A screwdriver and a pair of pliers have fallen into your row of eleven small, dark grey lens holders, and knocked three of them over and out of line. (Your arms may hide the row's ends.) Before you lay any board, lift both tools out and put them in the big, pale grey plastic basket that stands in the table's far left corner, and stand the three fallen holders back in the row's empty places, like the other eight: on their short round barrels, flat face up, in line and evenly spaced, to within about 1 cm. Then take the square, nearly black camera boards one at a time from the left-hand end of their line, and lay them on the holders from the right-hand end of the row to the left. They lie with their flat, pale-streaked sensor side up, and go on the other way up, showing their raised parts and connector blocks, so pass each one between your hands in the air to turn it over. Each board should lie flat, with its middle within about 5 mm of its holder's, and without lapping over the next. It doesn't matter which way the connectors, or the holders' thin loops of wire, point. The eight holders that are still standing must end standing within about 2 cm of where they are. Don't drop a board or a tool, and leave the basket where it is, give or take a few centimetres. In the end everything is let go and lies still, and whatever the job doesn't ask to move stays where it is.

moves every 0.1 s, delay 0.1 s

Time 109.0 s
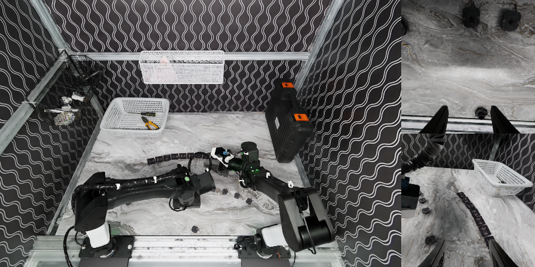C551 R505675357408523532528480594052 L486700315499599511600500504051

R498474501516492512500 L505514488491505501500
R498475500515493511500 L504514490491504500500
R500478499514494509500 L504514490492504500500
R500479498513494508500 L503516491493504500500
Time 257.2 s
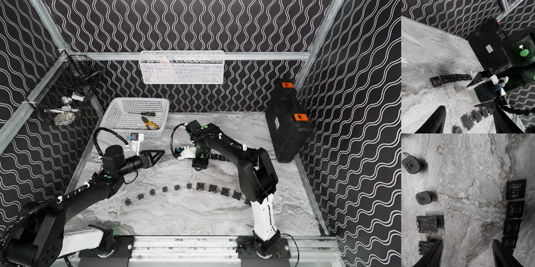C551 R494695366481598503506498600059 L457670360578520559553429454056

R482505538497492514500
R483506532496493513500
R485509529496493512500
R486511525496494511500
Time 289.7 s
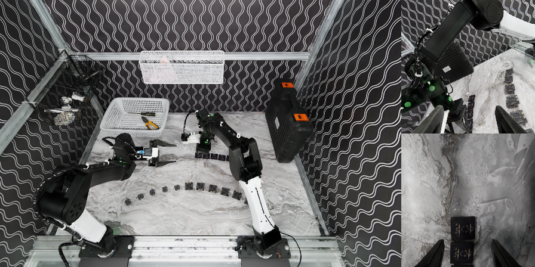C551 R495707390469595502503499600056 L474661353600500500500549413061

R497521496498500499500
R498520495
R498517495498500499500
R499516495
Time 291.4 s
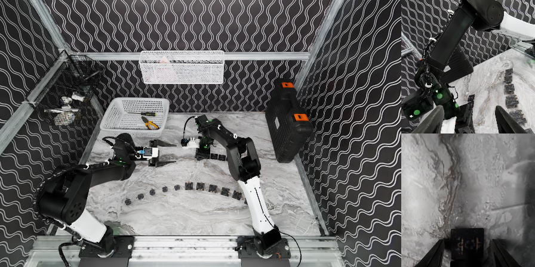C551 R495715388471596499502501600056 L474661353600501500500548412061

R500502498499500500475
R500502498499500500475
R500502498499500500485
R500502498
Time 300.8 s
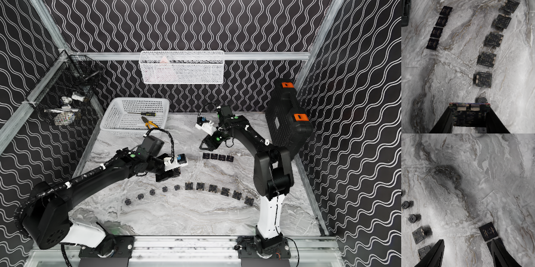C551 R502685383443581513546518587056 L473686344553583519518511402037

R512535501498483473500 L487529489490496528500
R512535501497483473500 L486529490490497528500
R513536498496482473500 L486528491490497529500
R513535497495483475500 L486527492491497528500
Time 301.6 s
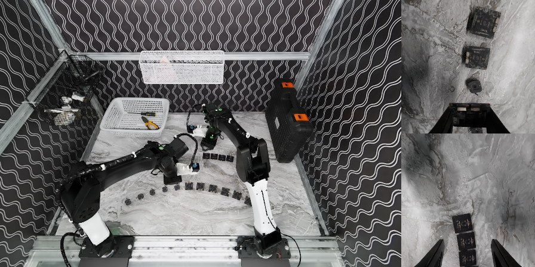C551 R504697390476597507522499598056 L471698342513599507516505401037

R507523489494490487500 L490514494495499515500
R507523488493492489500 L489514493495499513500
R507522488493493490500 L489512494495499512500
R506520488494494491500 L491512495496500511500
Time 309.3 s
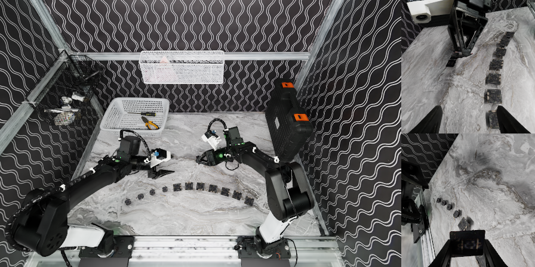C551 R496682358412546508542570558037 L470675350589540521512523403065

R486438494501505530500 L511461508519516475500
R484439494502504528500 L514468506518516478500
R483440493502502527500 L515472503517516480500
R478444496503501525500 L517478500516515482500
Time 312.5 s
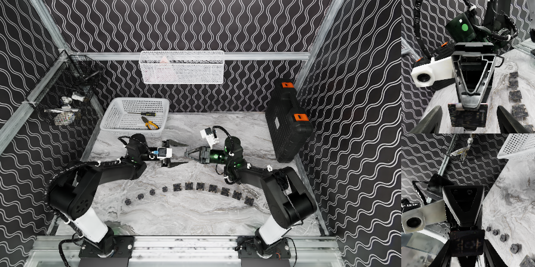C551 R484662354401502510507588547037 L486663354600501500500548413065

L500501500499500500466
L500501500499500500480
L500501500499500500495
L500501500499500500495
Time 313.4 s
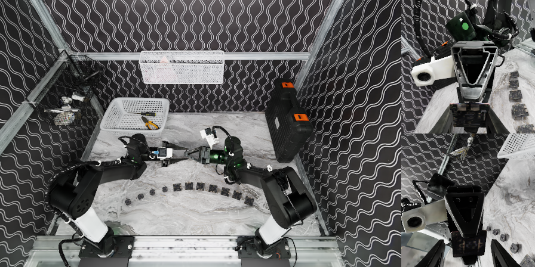C551 R484663354401502510507588547056 L486663354600501501500548412037

hold
hold
R507500500 L495499499
R513500500 L490499499
R519501500501501498500 L486499499499498502500
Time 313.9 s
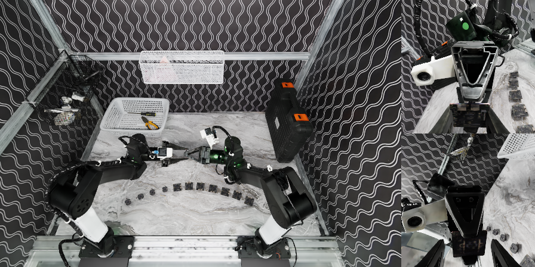C551 R484662354401502510507588547056 L486663354600501501500548412037

R523501498502501495500 L482500498497497504500
R524503495504501491500 L479500497495494507500
R523508494504500488500 L479500495493493509500
R521515499504500485500 L479506494491491511500
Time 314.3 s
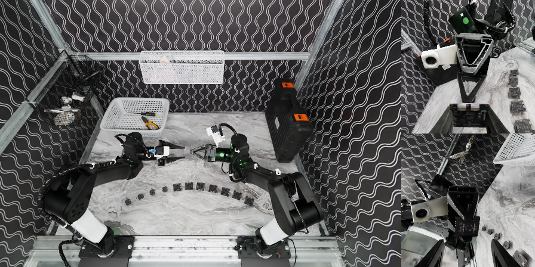C551 R492660355401507514513584552056 L481661354600505505502545411037

R519520504503499483500 L479513495488490513500
R517524507504499482500 L479522494486488516500
R516527507504498480500 L479527493485488518500
R516531508504497478500 L480528491485488519500
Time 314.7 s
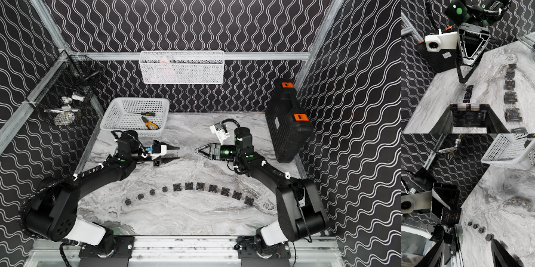C551 R497662359403521516526576559056 L476663353597517514507536407037

R517536511503497475500 L480528491485488520500
R518541512502497473500 L481526491486488521500
R518543511502496472500 L482524490488489521500
R518543510502495472500 L484523488489490521500
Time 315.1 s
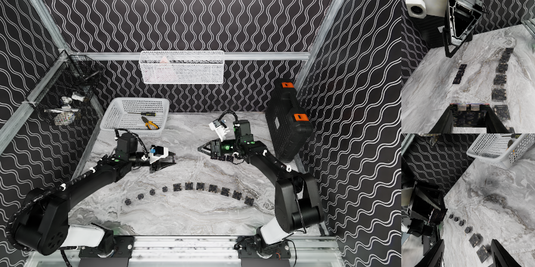C551 R500667365410540517541563567056 L471671351590538522513524404037

R519541509502494472500 L484523487489491522500
R519539509502492472500 L485522486489493522500
R519537508501492471500 L484521486489493522500
R519536508501491472500 L484520485490494522500
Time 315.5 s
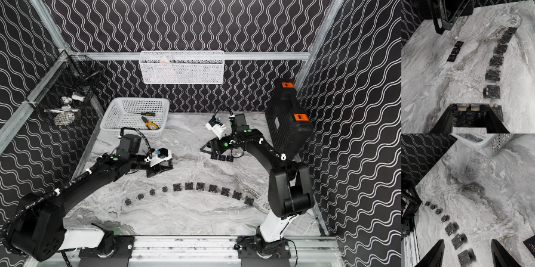C551 R504675372422561516550545574056 L467677349579557523517516403037

R518536506500490472500 L484521484490494523500
R518536505499489472500 L484521485490494523500
R517536504498488472500 L483521486489495524500
R516535503497487473500 L483524486489495524500
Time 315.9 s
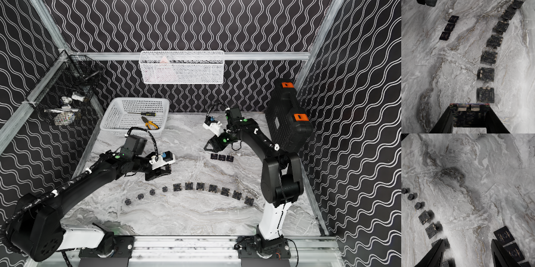C551 R508681379438578514552526581056 L464682345564574522519512403037

R517535502497486473500 L482525485488495525500
R518534501496485473500 L482526484488495525500
R518534500495485473500 L482524485489495525500
R518534500495484474500 L482523486490496525500
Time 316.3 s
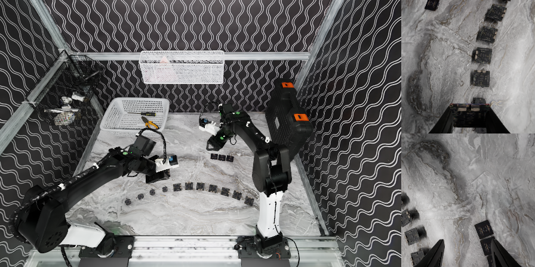C551 R510687384457590511545511589056 L461689342544588516521507402037

R518534499494484474500 L482522486490496525500
R518535497493484474500 L482522487490497525500
R517533495493484475500 L483521489491498525500
R515527491492488481500 L485515490492498519500
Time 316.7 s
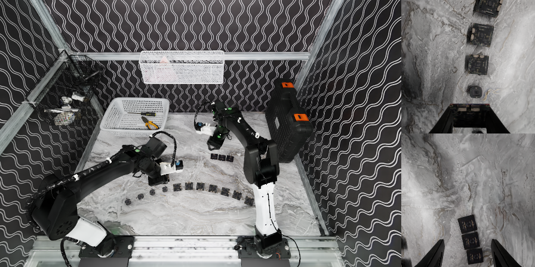C551 R512694389477597508532500595056 L459696340523597509522504402037

R513525487491489483500 L487512491493499517500
R511523486492490485500 L488509492494499515500
R509523486492490486500 L490509492495500514500
R508523485492491487500 L490509491495500513500
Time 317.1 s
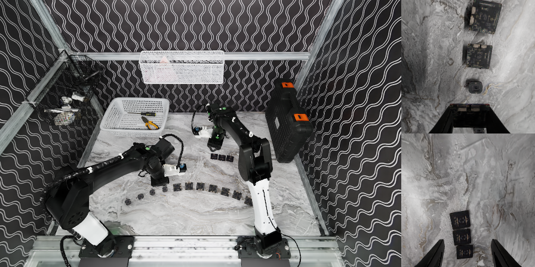C551 R514698390489599506522497598056 L458700340510599505522503402037

R507522487492493489500 L490508491495500511500
R508521487492494491500 L491507493495500510500
R507521488492495491500 L492507493495500509500
R507520487492496492500 L492506493496500508500
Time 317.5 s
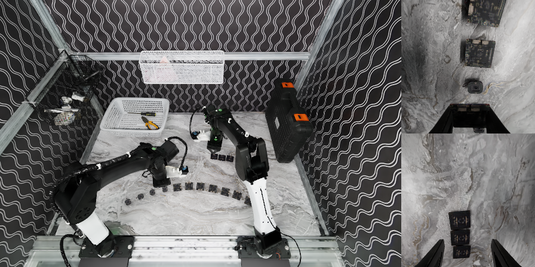C551 R514701389496600505515496599056 L457703340502600503522503402037

R505517487492497494500 L493503492496500506500
R505514486492498495500 L493500492497500504500
R505512486492499496500 L494499492497500504500
R505512486492500496500 L494499492497501504500
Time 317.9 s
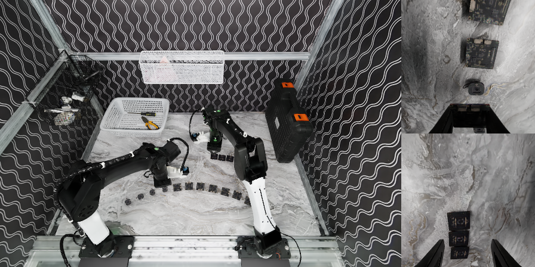C551 R514702390498600505512496599056 L457703340500600503522503403037

R505512486492500496500 L494499492496501503500
R505512486492500497500 L494500494497501503500
R504510488493500497500 L496500496498500502500
R503507491495500498500 L497500497
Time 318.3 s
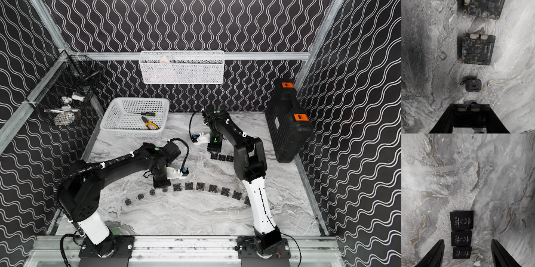C551 R515705388500600500512500599056 L456703338497600501522502402037

R501503494497500499500
R500501497
hold
hold
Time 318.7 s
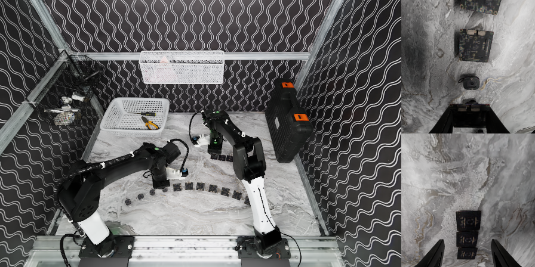C551 R516705386501600498512502599056 L455703338497600500522501402037

hold
R497505507503500501500 L507506507502500498500
R495511514505500502500 L512512512504500496500
R495511514505500502500 L512512512504500496500
R497517508503500501500 L508515507503500497500
R500519502500500500500 L503517501501500499500
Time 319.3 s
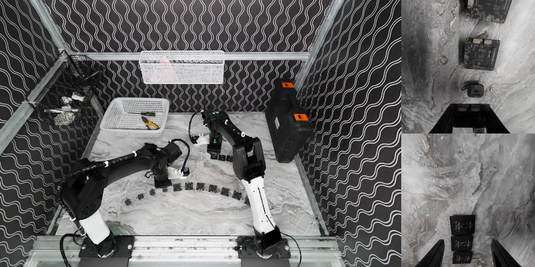C551 R514707389500600501512499599056 L457705341499600503522503403037

R501520499 L499520496
R501516500 L498519494498500501500
R501514500500500500500 L498516495
R501512500 L499514496499500501500
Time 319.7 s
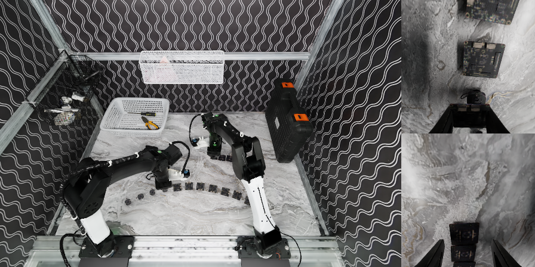C551 R515712387501600499512501599056 L457710340498600502522502402037

R501511501500500500500 L498514495
R501510500 L498513495498500501500
R501508499 L496512494
R502508497499500500500 L495510493498500501500
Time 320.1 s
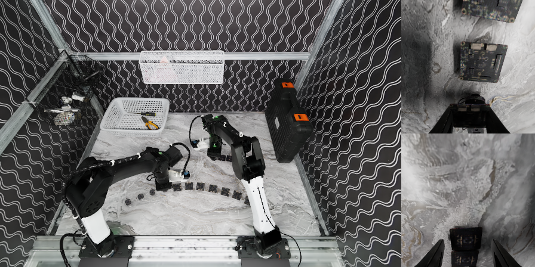C551 R515714387501600499512501599056 L457712339497600501522502402037

R502507497 L495509493
R501504499 L497507494
R501503500 L498506496
R501503500 L498505496
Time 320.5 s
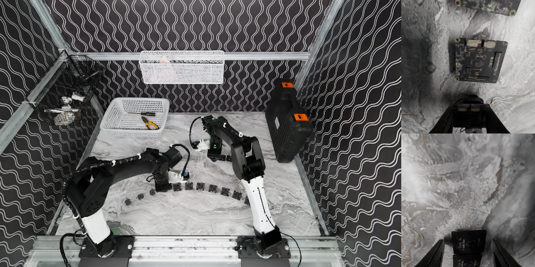C551 R516715386501600497512503599056 L456713338497600500522501402037

R500502501 L498505496
R500502501 L498505496
L499504497
L500502499
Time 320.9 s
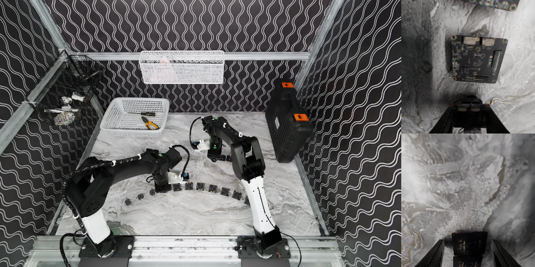C551 R516715386501600497512502599056 L455714338496600500522501402037

hold
hold
hold
R500501501501500500475 L500500499500500500526
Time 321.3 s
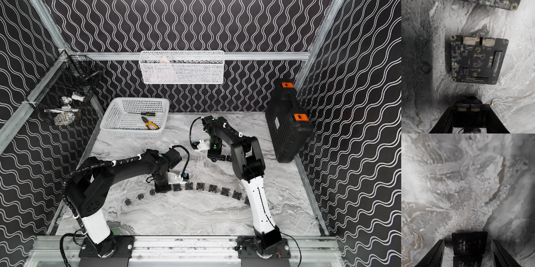C551 R516715386501600497512502599056 L455714338496600500522501402037

R500501501501500500475 L500500499499500500526
R501500499500500500485 L500500499499500500517
R501500496
R501500497
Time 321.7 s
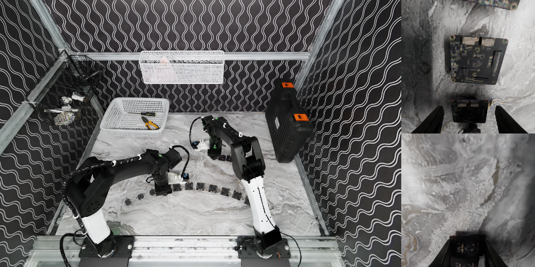C551 R515716387501600499512501599037 L455714338497600500522501402061

R501500497
R500495497499500500506 L501493500
R498490497 L501487501
R496480498 L501478501500498497500
R493470498 L502470502501495494500
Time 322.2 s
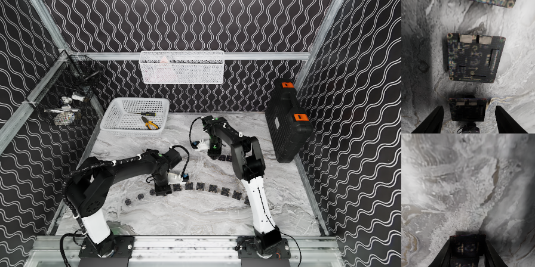C551 R516715386502600498512502599037 L455713337496600499522499402061

R490462501503501507500 L503467502501490487500
R487461503507502514500 L503464503501485482500
R487462497509502519500 L504465505500482479500
R484456498513502523500 L504469503498482478500
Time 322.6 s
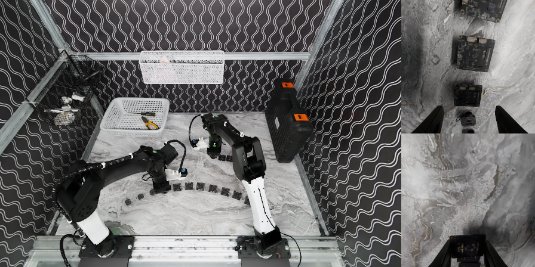C551 R514709383495600498511503599037 L456705338510600500532496405061

R481453502516501526500 L506474502496483477500
R479454504517501527500 L508474503496483476500
R477457503517500527500 L511473507497483474500
R477459501517499528500 L513471508498484473500
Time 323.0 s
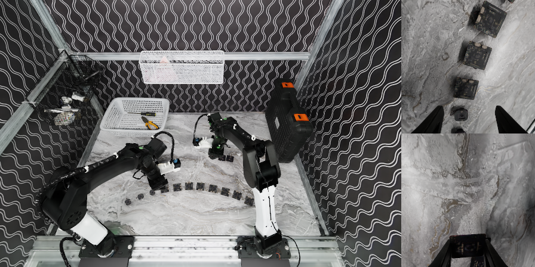C551 R512701378475597507513496599037 L457699338529596498546484413061

R477458500517498528500 L514469509498485473505
R477456501517498528500 L514468510497485472505
R476454501518498529500 L514467512497486472500
R476453500517497529500 L514467512497487471500
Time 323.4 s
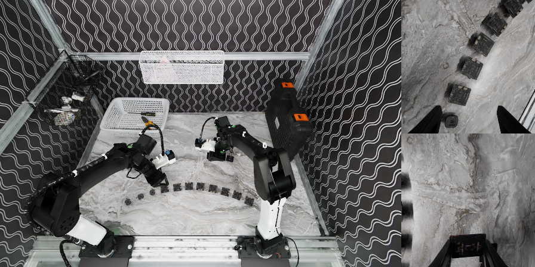C551 R508695373455588515513490599037 L459693340551586500554468423065

R477453498517496529500 L515465512497488471500
R477452499517496529500 L515464512497489470500
R478451497517495528500 L515461513498490469500
R478450496517494528500 L515460513498491469500
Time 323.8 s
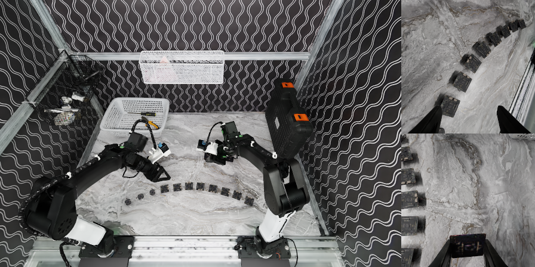C551 R505689367436574520513484598037 L462687343570571503554449433065

R478449495518493528500 L515458514498493469500
R479448494518492528500 L515456515498494468500
R479448493518491528500 L515455515498495468500
R480446493518491528500 L515454515498496468500
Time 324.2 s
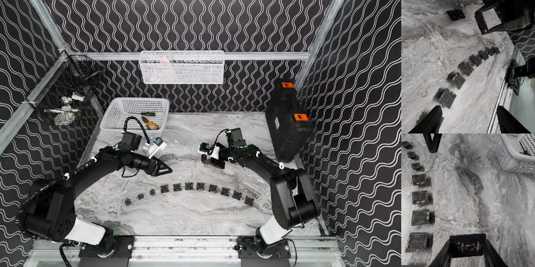C551 R500682362420556523512478597037 L466680347586551506545431443065

R480446491518490527500 L515453514498498469500
R480445490519489527500 L515452514499499471500
R479444489519488526500 L514456513500501474500
R479445488519488526500 L513460512501502477500
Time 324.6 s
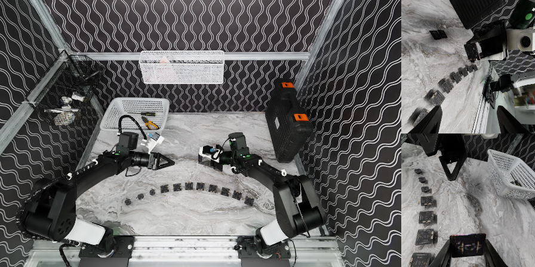C551 R497676358409535521511471595037 L470671350596528507527418450065

R478447488519487524500 L514468510501503480500
R476450487519487523500 L516473506501504482500
R476457492518487520500 L517477503502504484500
R476467496515488518500 L518478500503505485500
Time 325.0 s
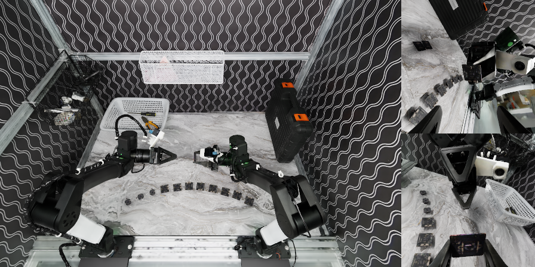C551 R490667354402515514507462592037 L474668353599512505513411456065

R480474499512491515500 L519479500505504488500
R484476499511493512500 L518480500506503490500
R488475499511495510500 L516481499507502492500
R492477499509496508500 L512483501507500494500
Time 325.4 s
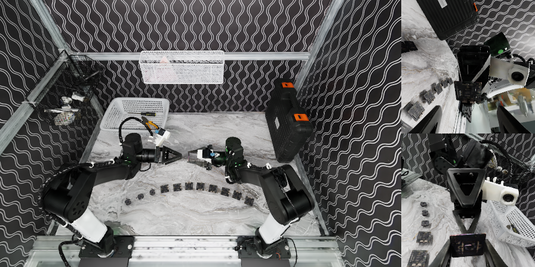C551 R485666354400505507504457590037 L480666352600504500504409458065

R494480500508498506500 L509485503507498495500
R496482501506499505500 L509486504507498496500
R496483502505499504500 L510487505507498497500
R497485502505499503500 L509488505507498497500
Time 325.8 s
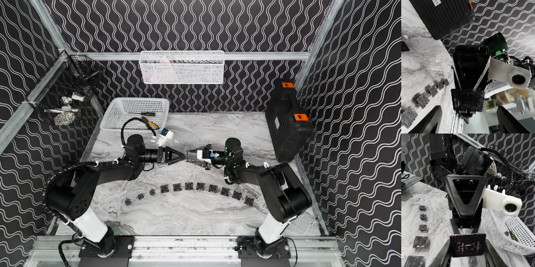C551 R484664354400502506504455589037 L483666351600503499502409458065

R497486502504499503500 L508487507507497497500
R497487503504499503500 L508486507507497497500
R498488503504500502500 L506485507507497497500
R499492502 L504485507507497497500
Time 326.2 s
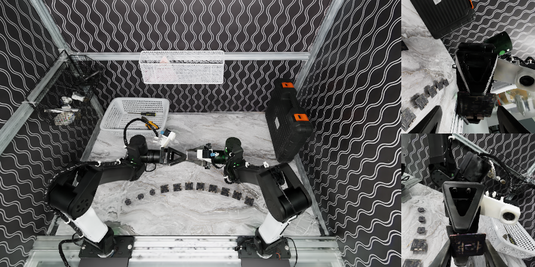C551 R484662354400500505504453588037 L485666351600503499502409458065

R500497501 L503486507507497497500
L502486507507498497500
L502486507507498497500
L502486506507498497500
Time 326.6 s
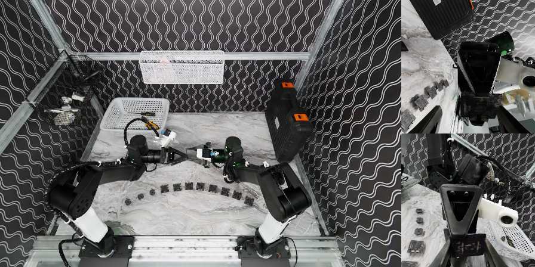C551 R484661354400499505505452588037 L485666351600503500502410457065

L502488505507498497500
L501492503505499498500
L501495501503499499500
L500497501
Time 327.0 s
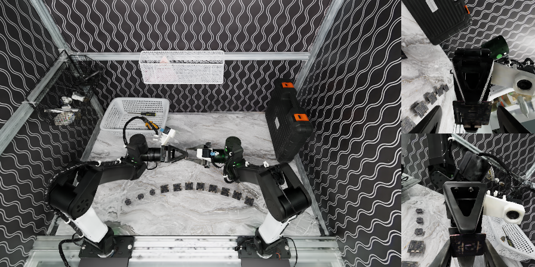C551 R484661354400499505505452588037 L486663353600500501501412453065

hold
hold
hold
L500499499500500500466
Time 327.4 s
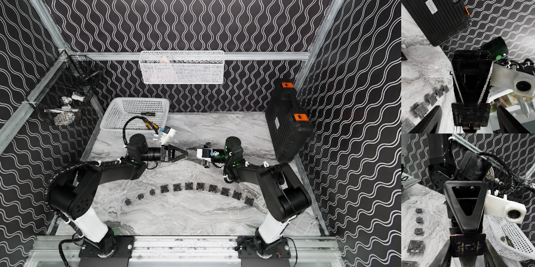C551 R484661354400499505504452587037 L486663353600500502501412453065

L500499499500500500466
L500499499500500500480
L500500499500500500495
L500500499500500500495
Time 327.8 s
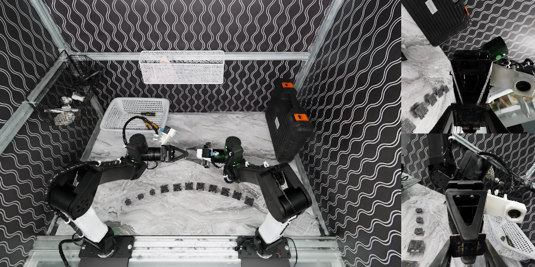C551 R484661354400500505505452588037 L486663353600500502501412452037

L500500500500500500495
R500499500500500501521 L500500500500500500505
R500499500500500501521
R500499500500500501514
hold
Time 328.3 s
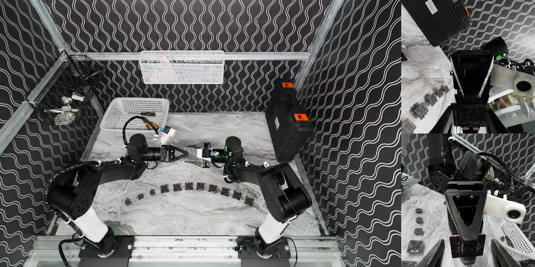C551 R484661354400499505505451587056 L486663353600500502501412452037

hold
hold
R505502500 L493500499
R510502500 L487500499
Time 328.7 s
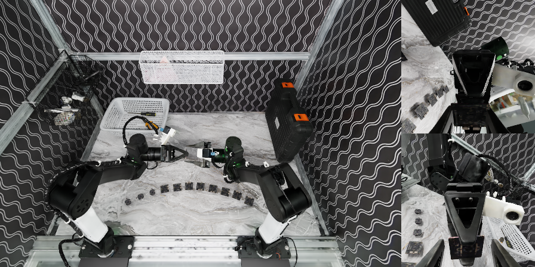C551 R484660354400498505505451587056 L486663353600500502501412452037

R517503500498501498500 L482500499501499503500
R522504499496503496500 L479501498502498505500
R524506498494505493500 L477503497502498508500
R523511497491507490500 L478508495502498511500
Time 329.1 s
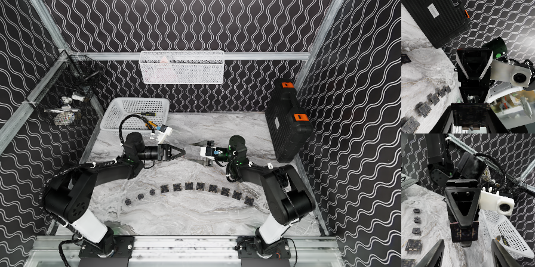C551 R489657355400499508508450586056 L481660354600502505504414449037

R522519501489508487500 L478515494500498513500
R523527505486510485500 L479517494501498514500
R523534511484511484500 L479518493502498515500
R523534515485512482500 L479520493502498517500
